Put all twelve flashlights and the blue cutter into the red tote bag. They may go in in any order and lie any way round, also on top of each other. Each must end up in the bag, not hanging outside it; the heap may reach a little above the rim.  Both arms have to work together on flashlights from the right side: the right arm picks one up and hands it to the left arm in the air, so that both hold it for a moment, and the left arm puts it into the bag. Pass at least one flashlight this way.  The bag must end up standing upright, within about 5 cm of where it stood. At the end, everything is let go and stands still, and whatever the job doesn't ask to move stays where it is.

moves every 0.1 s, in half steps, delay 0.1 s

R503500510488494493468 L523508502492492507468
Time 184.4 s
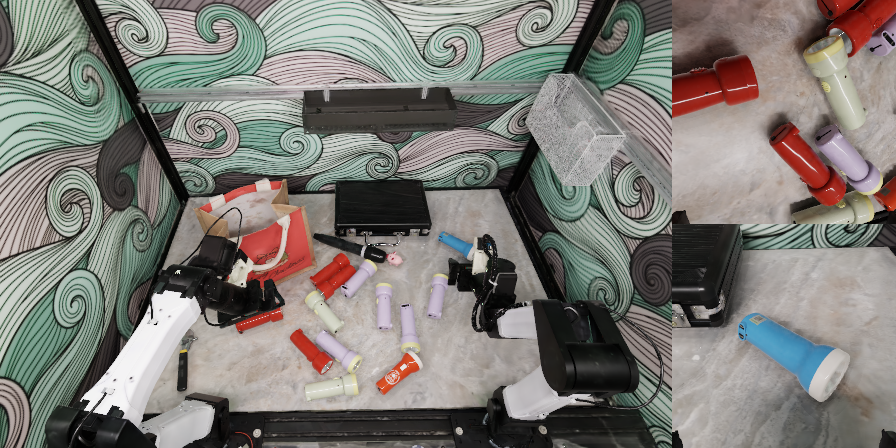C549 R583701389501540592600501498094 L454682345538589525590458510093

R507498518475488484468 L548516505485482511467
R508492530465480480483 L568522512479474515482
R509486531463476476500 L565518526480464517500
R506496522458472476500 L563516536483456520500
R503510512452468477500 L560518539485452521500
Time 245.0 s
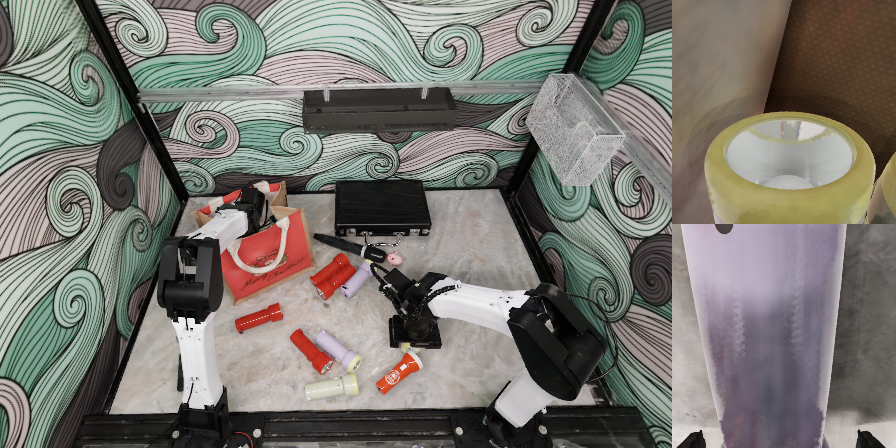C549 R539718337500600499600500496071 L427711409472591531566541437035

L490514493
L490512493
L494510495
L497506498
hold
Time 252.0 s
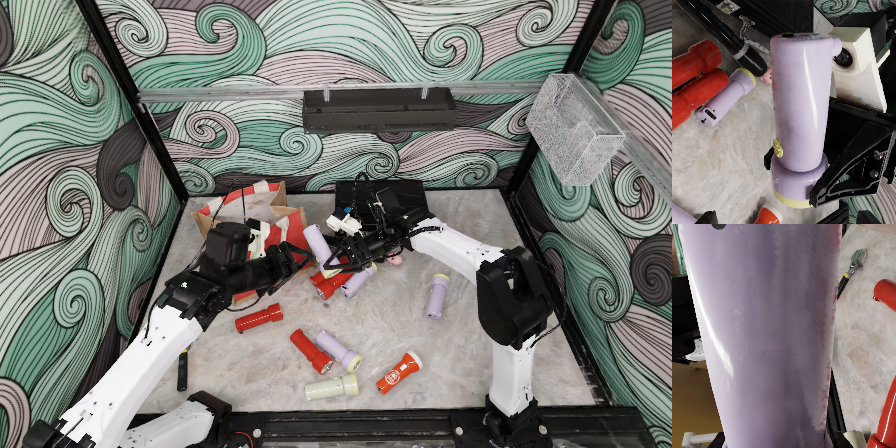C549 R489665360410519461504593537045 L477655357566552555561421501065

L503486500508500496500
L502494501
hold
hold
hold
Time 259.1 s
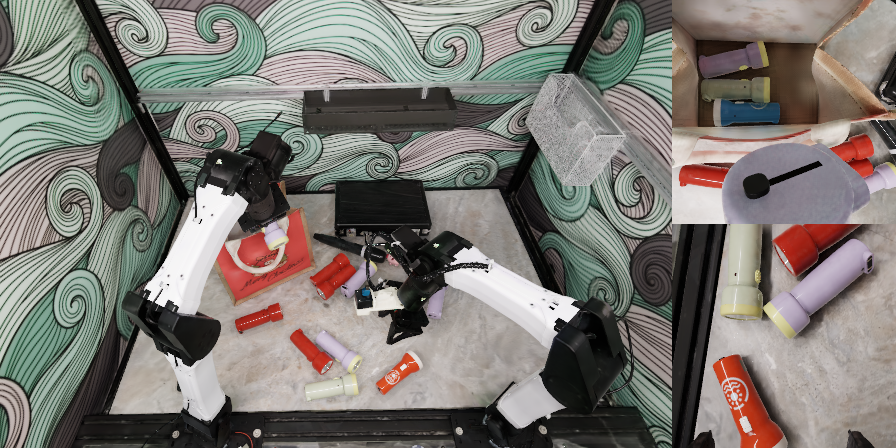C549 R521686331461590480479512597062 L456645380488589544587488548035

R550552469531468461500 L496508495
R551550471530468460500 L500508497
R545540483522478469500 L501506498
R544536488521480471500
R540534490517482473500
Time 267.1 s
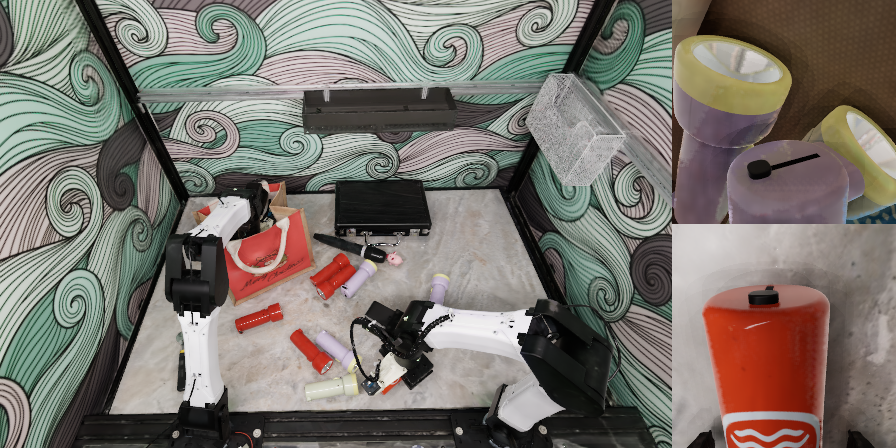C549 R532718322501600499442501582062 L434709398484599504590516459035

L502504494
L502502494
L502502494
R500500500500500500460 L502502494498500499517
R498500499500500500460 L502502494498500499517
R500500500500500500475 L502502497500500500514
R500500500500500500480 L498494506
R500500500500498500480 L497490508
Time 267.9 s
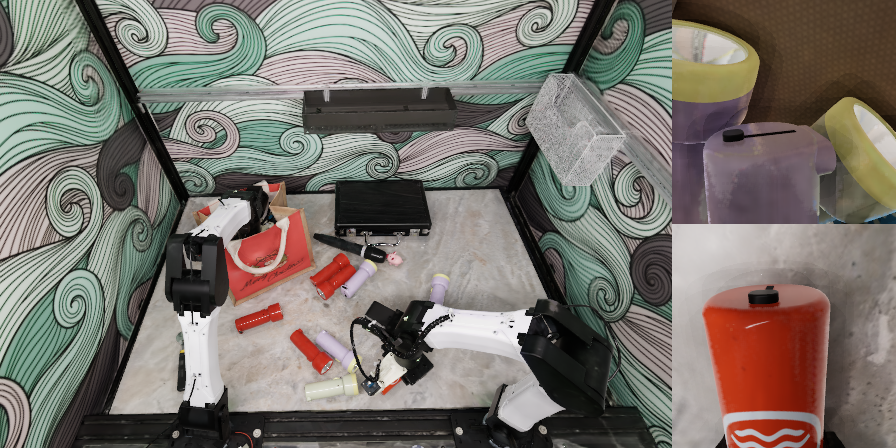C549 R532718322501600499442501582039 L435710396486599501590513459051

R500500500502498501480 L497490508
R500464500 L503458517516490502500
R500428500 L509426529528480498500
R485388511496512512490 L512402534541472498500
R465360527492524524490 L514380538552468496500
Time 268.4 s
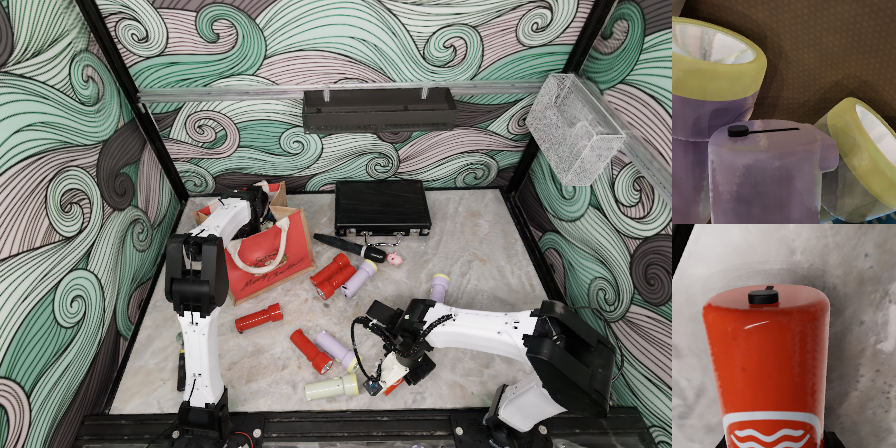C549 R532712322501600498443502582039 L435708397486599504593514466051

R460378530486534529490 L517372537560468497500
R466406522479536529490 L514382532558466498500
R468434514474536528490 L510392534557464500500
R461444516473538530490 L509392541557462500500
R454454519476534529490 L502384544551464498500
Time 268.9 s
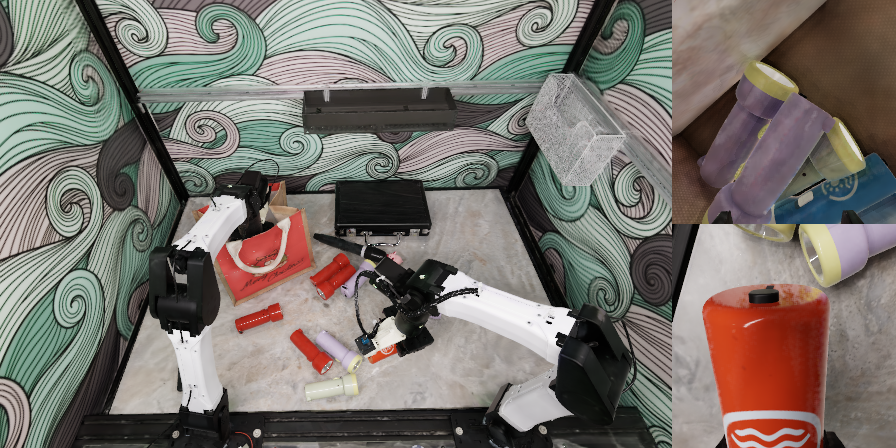C549 R526694329482598491463502593039 L439691401485594530597519489051

R453462520478530526490 L500374544545468496500
R454466519479526525490 L492366544542470494500
R461470516485520521490 L488382533535476496500
R461470519486520522490 L486390512526478495500
R460468520485520524490 L485390494520480490500
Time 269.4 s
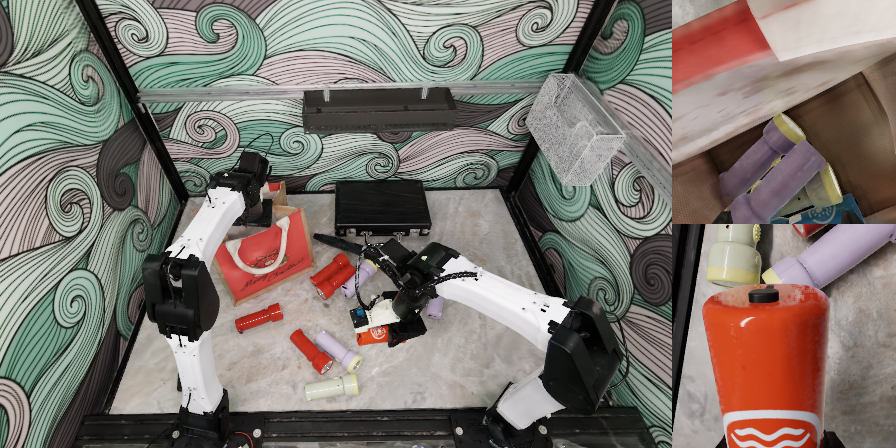C549 R522691332469594483477510597039 L440676408483588544599515507051

R455466527484522525490 L487374488521480485500
R459470525489518522490 L489392487518486489500
R458468524486518522490 L491402469516488485500
R457466525485520524490 L491406451514490478500
R452464532484522525490 L494392441517492473500
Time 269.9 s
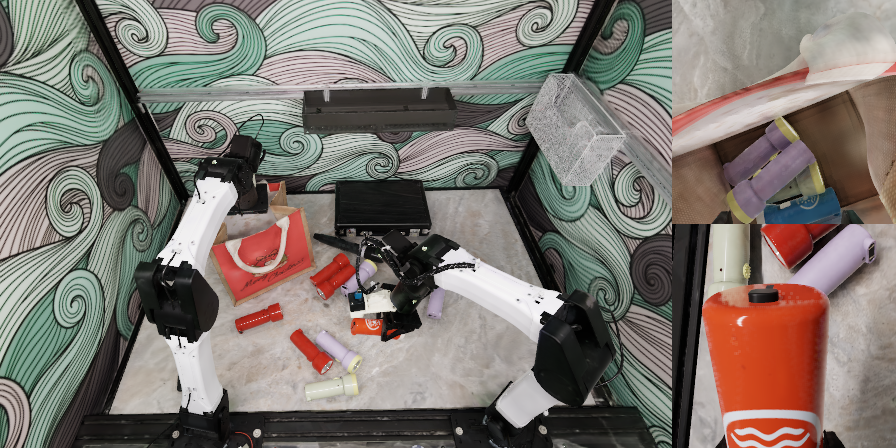C549 R518688335459589478488519597039 L440663405487587547599507515051

R460468528488518523490 L494398454519494477500
R458466526485518524490 L502400447519496474500
R454464529484518525490 L508410439518498469500
R451462533483520527490 L510416428515498466500
R451460533479522529490 L516424417516500462500
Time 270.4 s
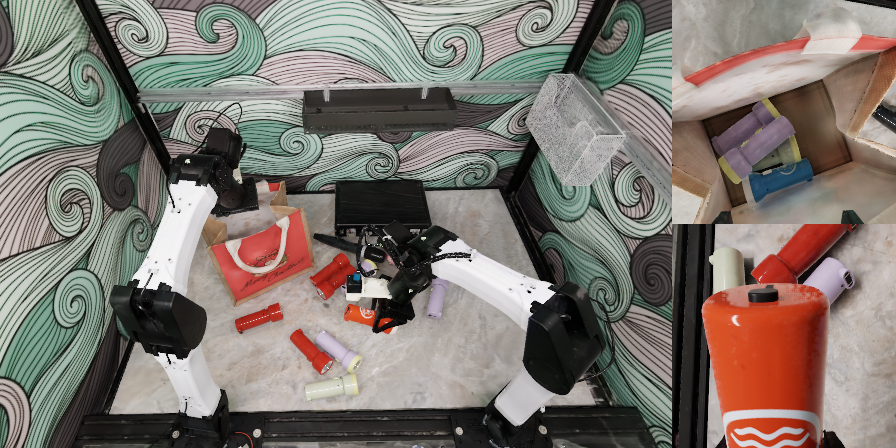C549 R514686338449582473498530595039 L440650395501586552598489517051

R450456535476524529490 L522434412514502461500
R451456533477522528490 L524448421511504461500
R450454535476520529490 L530454425512504459500
R448452534474520528490 L537460426512506459500
R452454532477518528490 L537466433513506462500
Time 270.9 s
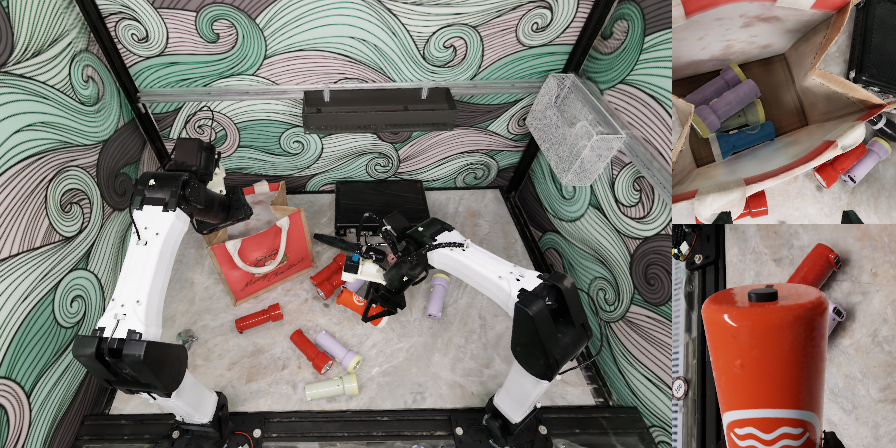C549 R508682343437571468508546588039 L444644378520583552593467516051

R452452535474518528490 L545462439518508461515
R452450535472520529490 L550464442521508458515
R454452536475518527490 L548470451520506463508
R455452534474516528490 L556472457521508461500
R454448533473514527490 L567478462522508459500
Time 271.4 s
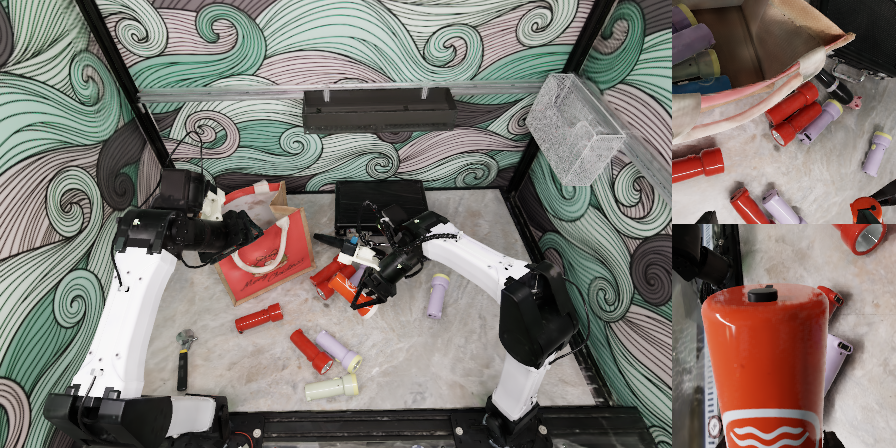C549 R503678347427559465513562577039 L451645364539575553583447514065

R455448534474514528490 L568482465521510461500
R455448534473514527490 L575484476523508462500
R458448534472514529490 L578484488526506462500
R458448536473512527490 L579490494524506463500
R460448535474510525490 L571486508524502468500
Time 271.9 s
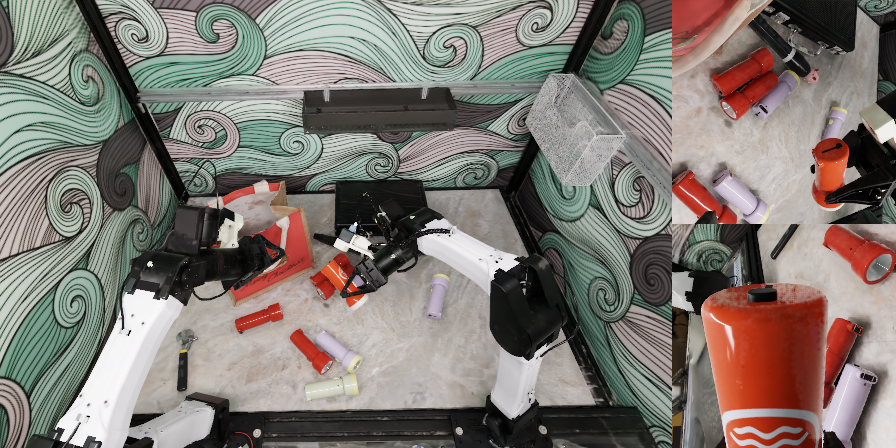C549 R497674351419545463514577562039 L465653354557565550572431508065

R462450534477508525490 L562478521526500472500
R466452530481506523490 L553472526526498475500
R471456526486504522490 L540470527525496479500
R475458524490504520490 L531466525526494482500
R478460523493502520490 L523462522526494485500
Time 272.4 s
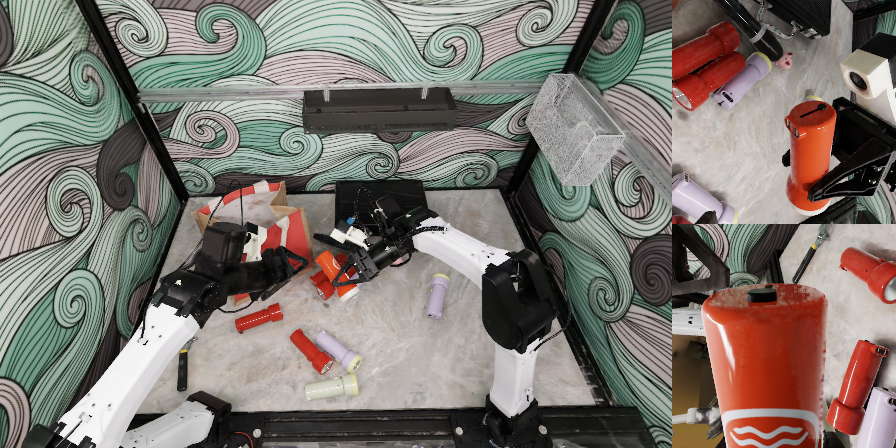C549 R493671354414534461513586549039 L476658355565558549564423506065

R478462523493502520490 L514460518524494488500
R478464523491502518490 L505456516521496491500
R477464525491502518490 L501454516520496493500
R478466523490502517490 L501458513519496494500
R476468522489500519490 L501458513519496494500
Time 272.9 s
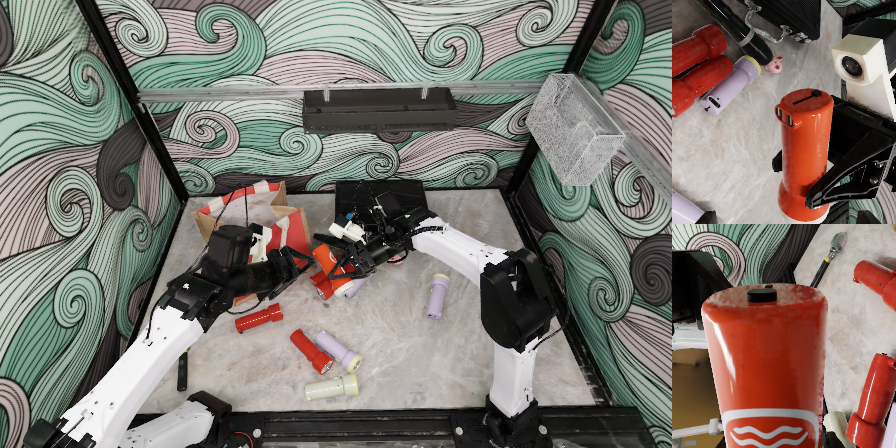C549 R491668357412527462510591541039 L477658356566555551562421505065

R481472519493500517490 L501458513519498494500
R485478514498498513490 L500462510518498496500
R491484508502498511490 L500470507514498495500
R492486507505496511490 L499480504510500497500
R492486507505496511490 L500490503
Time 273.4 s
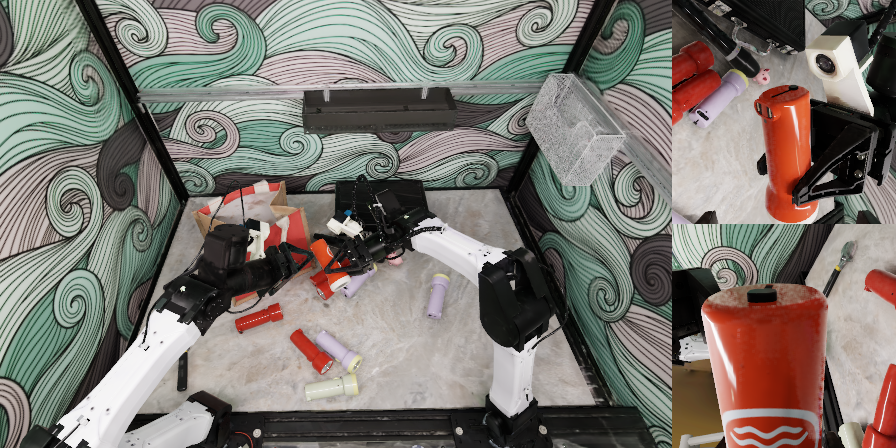C549 R489666358411523462509593536039 L477653357567549556559419500065

R492486507505496511490
R492488507506498509490
R495486506505498506490
R498488503504498505490
R499492502
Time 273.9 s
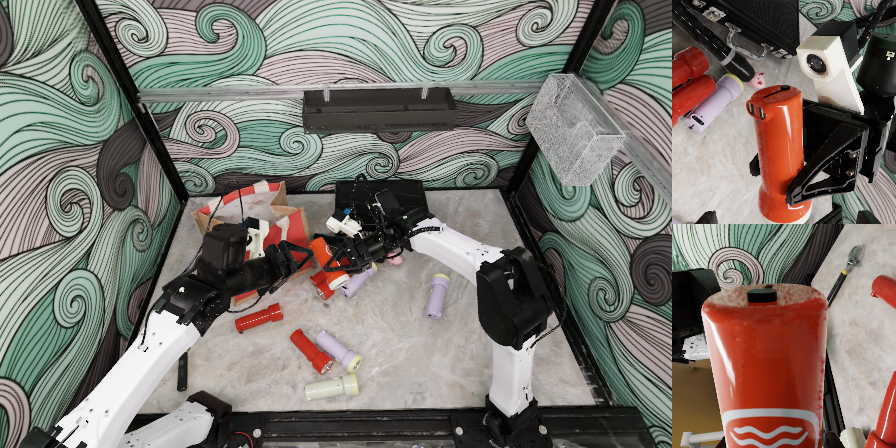C549 R489665359410520461504593537039 L478652357567548556559419499065

R499496502
hold
hold
hold
hold
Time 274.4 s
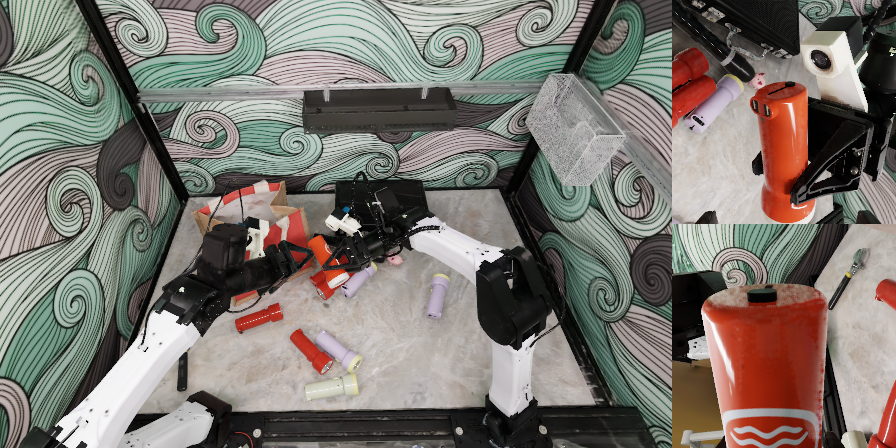C549 R488664359410519460503592538039 L478652357567548556559419498065

hold
L511512525496498499500
L523520549494496498500
L532524565495496496500
L522512551499496494500
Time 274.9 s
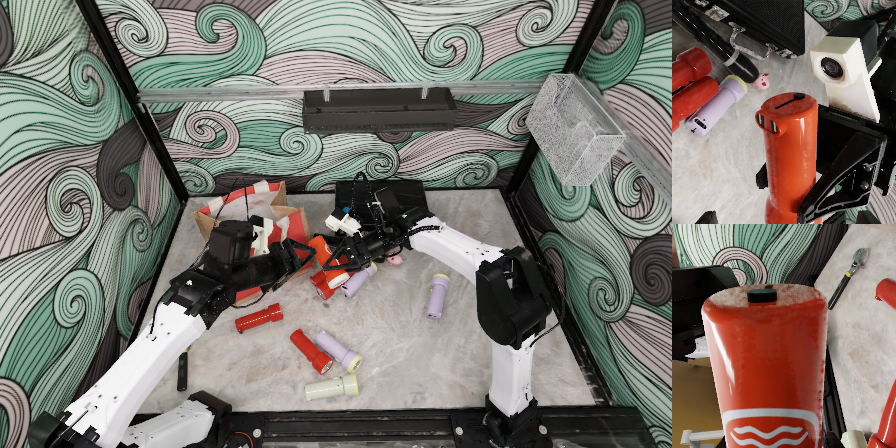C549 R488664359410519460503593538039 L480657362566552554560420502065

L522500541503496492500
L524492535505496494500
L526498536502496494500
L525504531501496496500
L518502526502496494500
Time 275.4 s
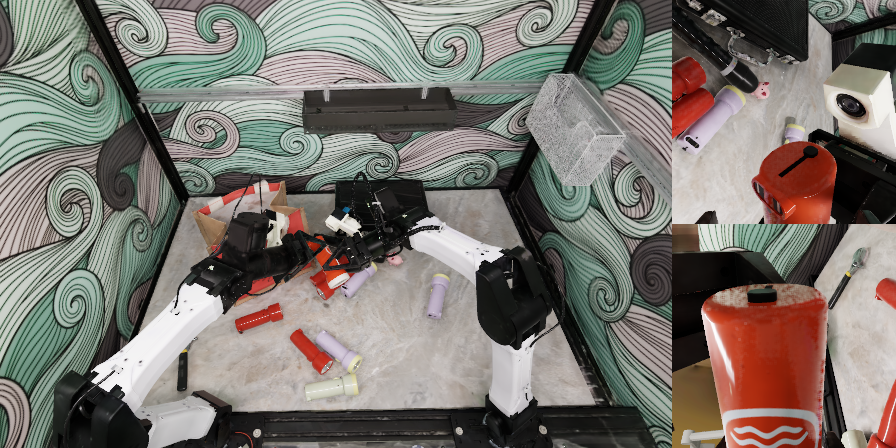C549 R488664359410519460503593538039 L484660369567551554559420502065

L511496518502496494500
L511496515501496496500
L513502517
L515504516
L515504516
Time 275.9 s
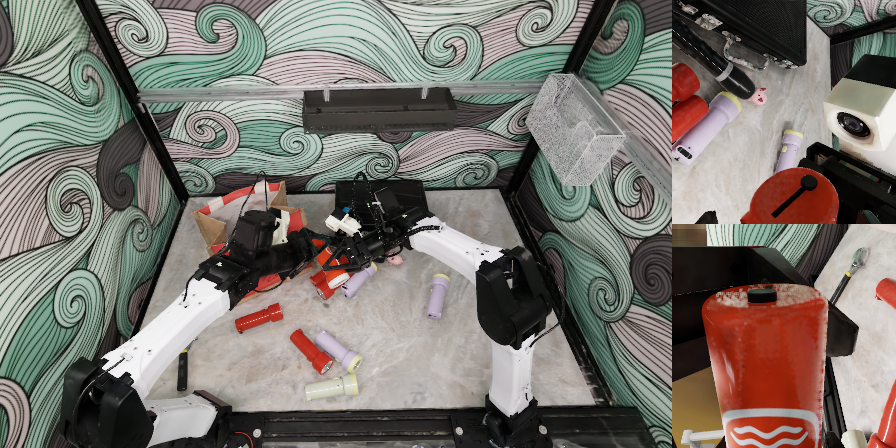C549 R488664359410519460503593538039 L487661371567550555559419502065

L514502515
L509496512
L506494509
L504494508
L504494508
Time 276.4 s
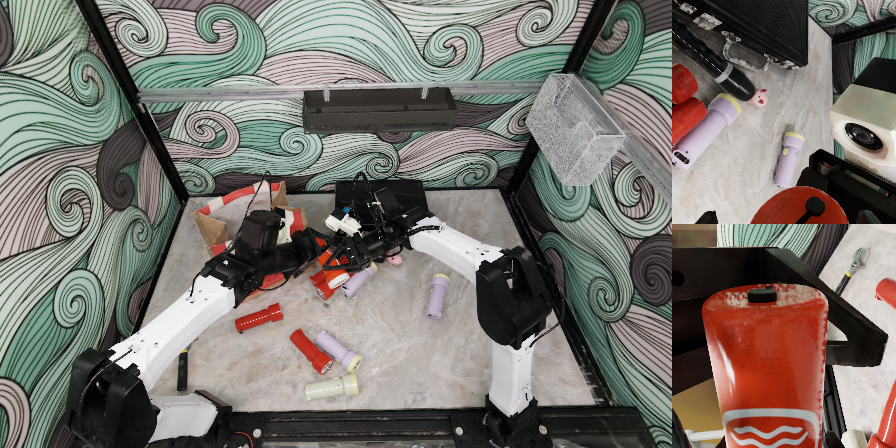C549 R488664359410519460503593538039 L488662372567550555559419502065

L502496507
L502496504
hold
hold
hold
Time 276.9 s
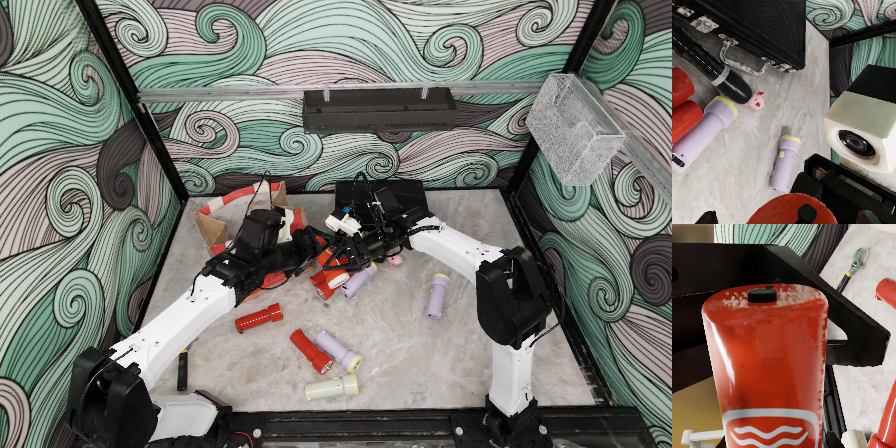C549 R488664359410519460503593538039 L488661373567549556558418503065

hold
hold
L500502500500500500460
L500502500500500500460
L500502500500500500471
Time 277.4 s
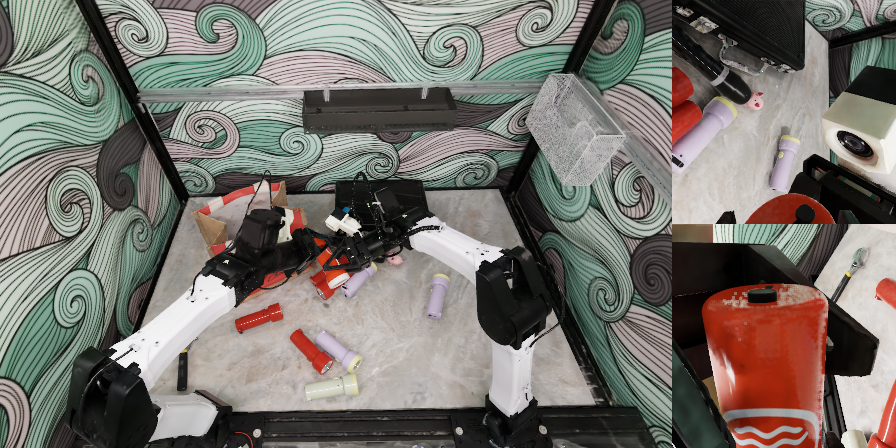C549 R488664359410519460503593538039 L488661373567549556558418503037

L500500500500500500482
L500502500500500500482
L500502500500500500482
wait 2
R500500500500502500522
R500500500500502500522
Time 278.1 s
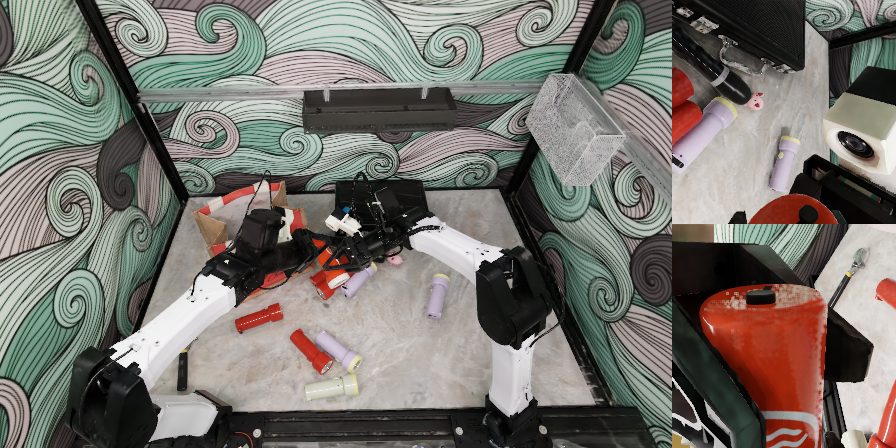C549 R488664359410519460503593538042 L488661373567549556558418503037

R501500498500500500518
R502502497
R502504497
R502504497
R525498506 L478496486
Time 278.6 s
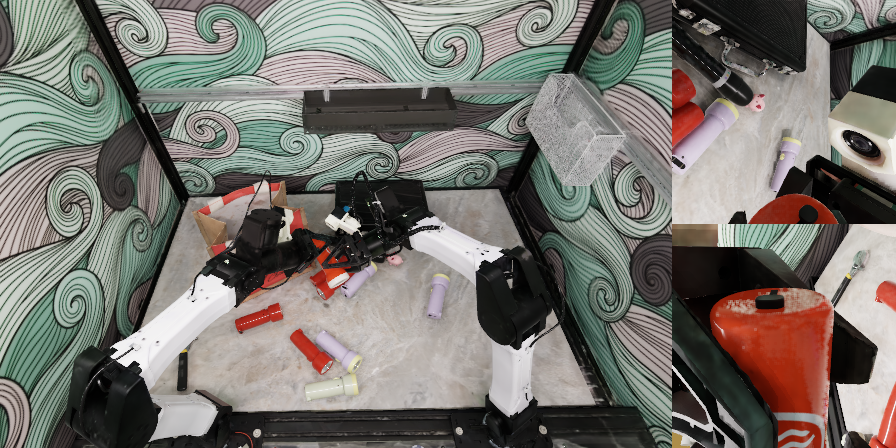C549 R488664359410519461503592538059 L488661373566549556558419503037

R550492517 L456492472
R573494526499502492500 L436482466496498509490
R585502523493502482500 L423472463490496520490
R582514506488500476500 L429472465487496525490
R580528492483500465500 L435470474481492533490
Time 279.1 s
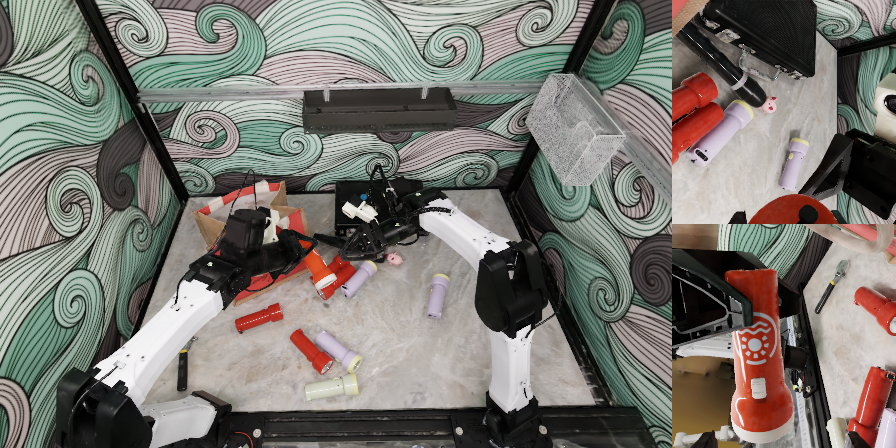C549 R501662368409524466509591540059 L479657371561553558562422507037

R581534485479500457500 L434478479476488539490
R579538484479504450500 L437484488474484545490
R575542486479506447500 L436500496471482550490
R569546486480508446500 L435514497467478552490
R565542488483512445500 L434514496465478554490
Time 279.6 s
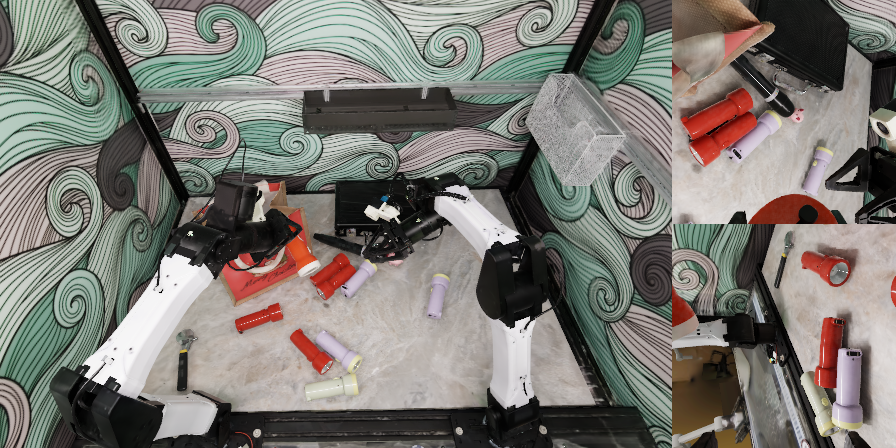C549 R515669368417545467535588533059 L470648374543570558575437520037

R565538488483516445500 L434510496470476555490
R568534488486518445500 L436508496470476555490
R569532486487520446500 L436508496471476556490
R569530486490522446500 L435508497471474556490
R568534488492524447500 L432510498473472557490
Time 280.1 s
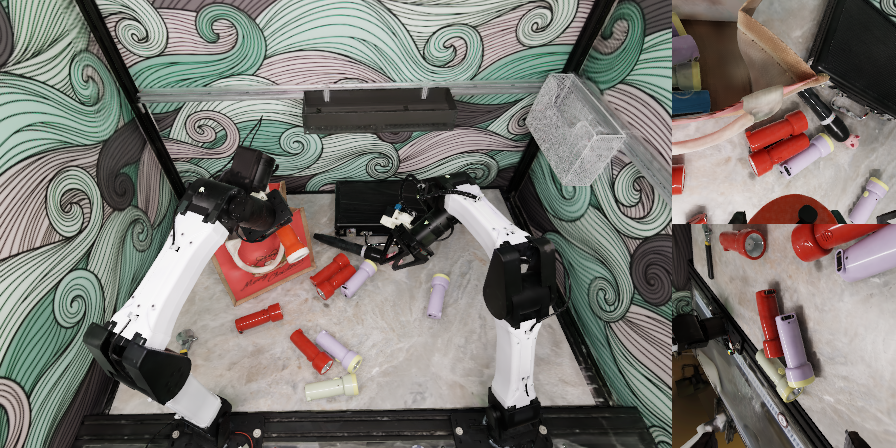C549 R526677368432567471563574522059 L464645380514584553586463536037

R569536491493526448500 L431508496473472557490
R569536494498528449500 L439512485477478545490
R571536498501530448500 L448514472482484531490
R570534499502532450500 L457514461483490523490
R569532501504532451500 L468508466487494515490
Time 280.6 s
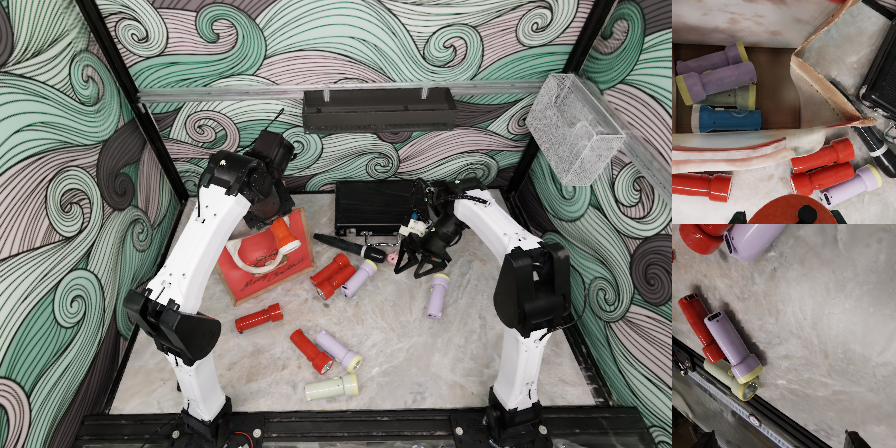C549 R538685367451584478585552510059 L459646383492588547587483547037

R568534502505534452500 L474506471489496512490
R569534504507534450500 L476504475490496510490
R569532504508534452500 L480502480492496507490
R568530505511534454500 L486500485495498504490
R551518505510528465500 L492498491
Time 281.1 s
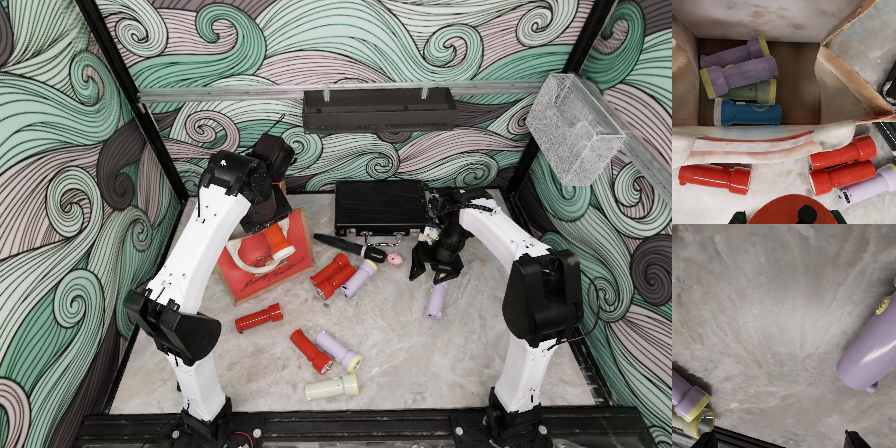C549 R549693367473596487596526495059 L456647380487589543587489549037

R548514505511526468500 L498496496
R542510506510524473500 L498494499
R540512502510522473500 L500494500
R534508500509518477500 L500496500
R532504501508516479500
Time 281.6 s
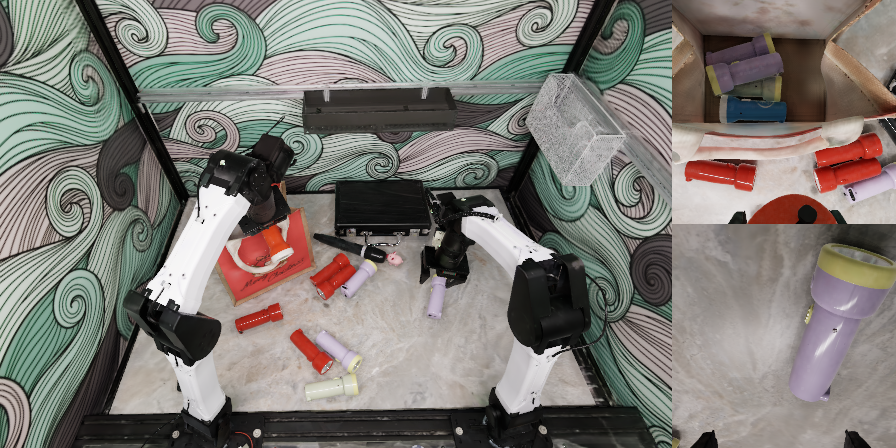C549 R556697368487599494598512484059 L456647380487590542587490549037

R527502500507516483500
R526502499507514483500
R524502498507514483500
R526502499507514483500
R521498498507512488500
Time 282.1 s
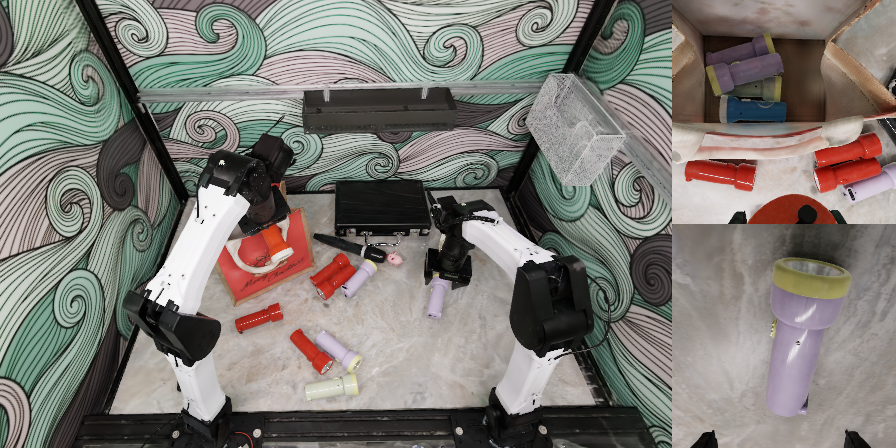C549 R560699369495600497597504477059 L456646379487589543587489549037

R517496497505508489500
R510492497505506494500 L503502502
R508492496504504495500 L503502502
R509492494504504495500 L503502502
R508492493502504494500 L503502502
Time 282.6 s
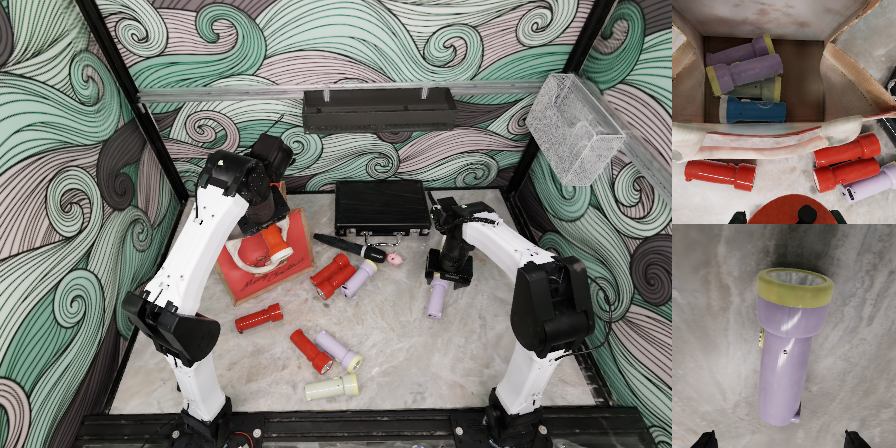C549 R561699369497600499597502475059 L456646379487589543587489549037

R506492495 L502502501
R505496496
R502500497
R501500496
R499500494
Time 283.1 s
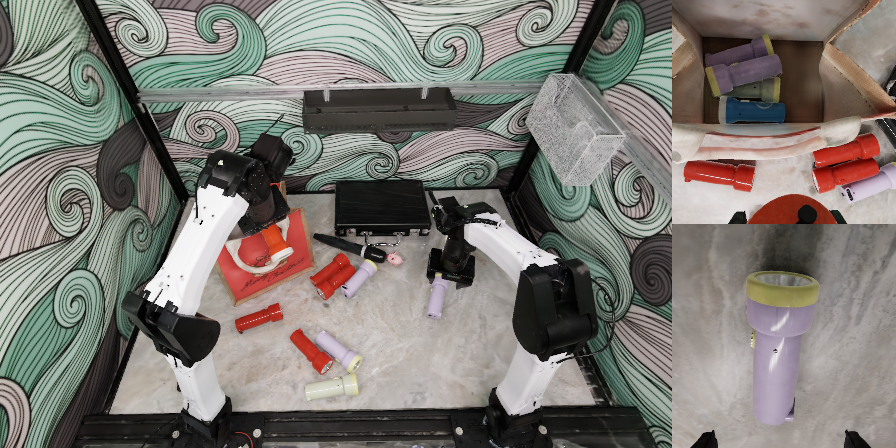C549 R562698369500600500596501473059 L456646379487589543587489549037

R498500496
hold
hold
hold
hold
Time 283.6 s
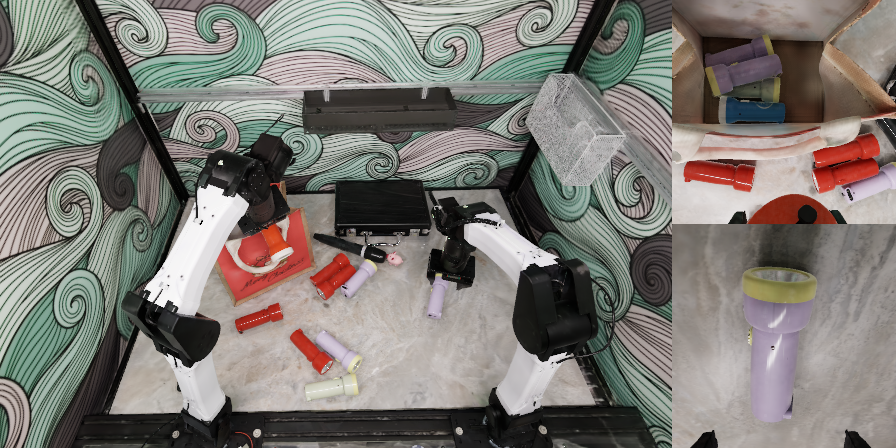C549 R562698368500600500596500473059 L456646379487589543587489549037

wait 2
R494514491500502503500 L490492527503508500490
R489528482502506501500 L478484553507516498490
R485536477502508501500 L471476570510522497490
R481538481503510502500 L470480585511528498490
R482536487506514502500 L477488589510536500490
R483536490508514503500 L482492586510538500490
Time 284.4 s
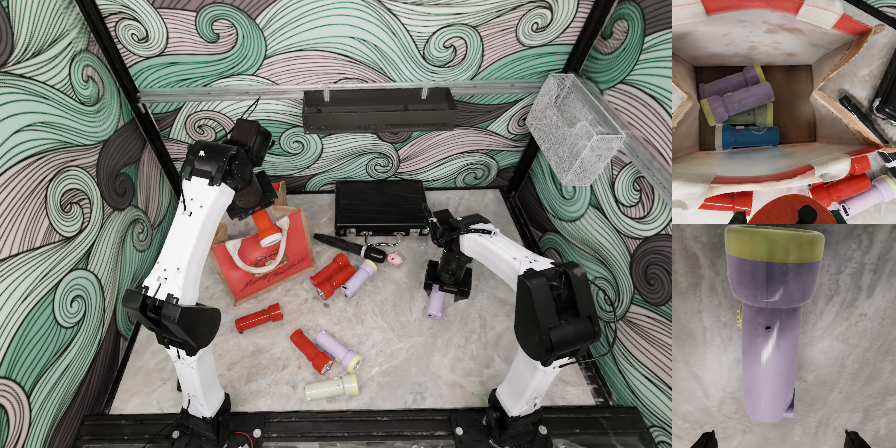C549 R560705362501600497595498470059 L449642390494587549590484540037

R485546497508512503500 L481500587513542499490
R488556503508510503500 L481506590514544501490
R491554508508508503500 L487506582514540501490
R493552512506504505500 L491518583519542501490
R494550515505502504500 L495528581520544503490
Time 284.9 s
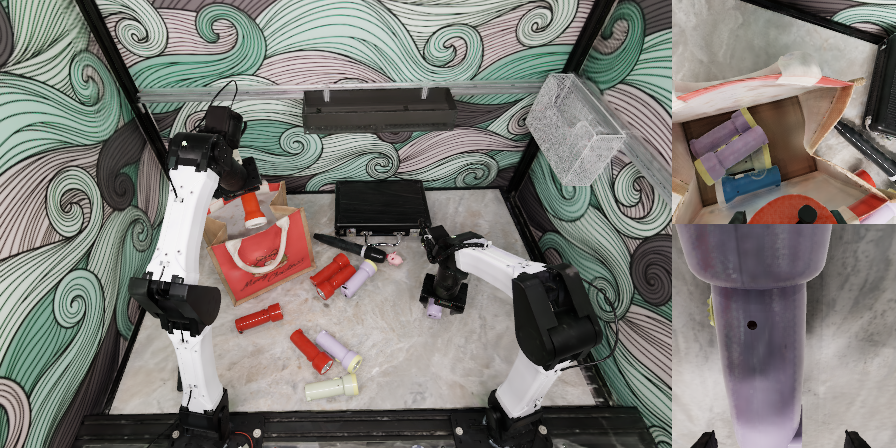C549 R559713359500600499594499465059 L443643404503584554596483521037

R494540515 L496548576522546504490
R495532511 L497544572529548504490
R497522508 L502526558532542504490
R498518503 L507516548536540504490
R497518500 L509512539538538506490
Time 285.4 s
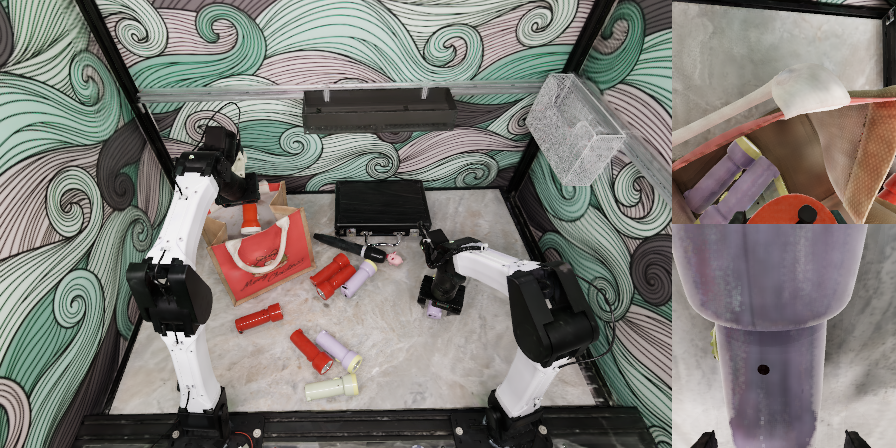C549 R558716361500600501594501465059 L441662413514584553599485498037

R498518499 L508516530534534508490
R498516499 L506524522527530510490
R498510499 L505532514523528512490
L504534505519526511490
L504532491512524514490
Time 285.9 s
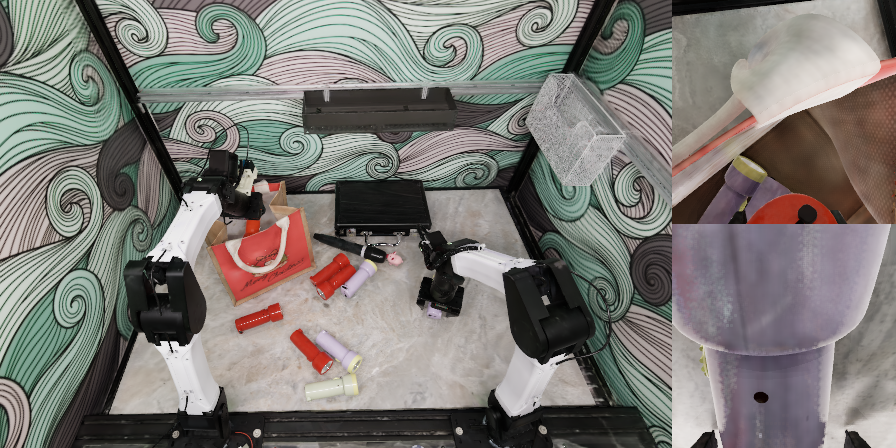C549 R558719361500600500594500465059 L442677412518583553598492480037

L503530482507524518490
L503528475501520518490
L496536472491518523490
L491546471481516526490
L490560470470516528490
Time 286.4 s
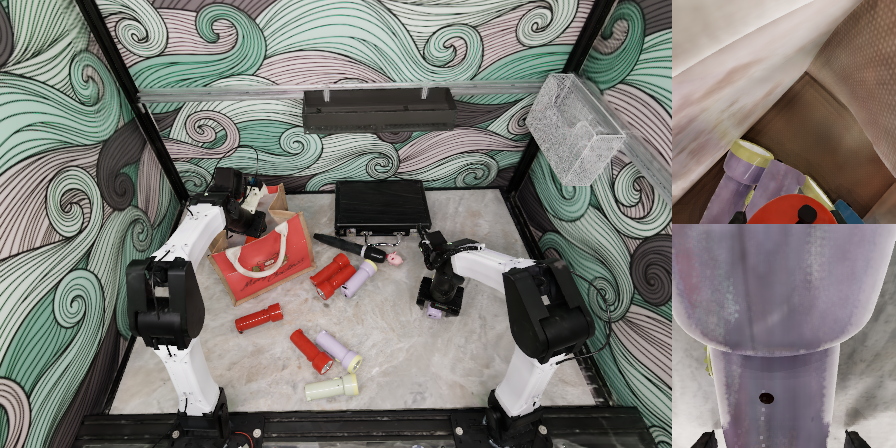C549 R558719361499600500594501465059 L441686408514586549595501470037

L487574471460514528490
L488566476465510521490
L488560476466508520490
L488544479470508518490
L491536486473508517490
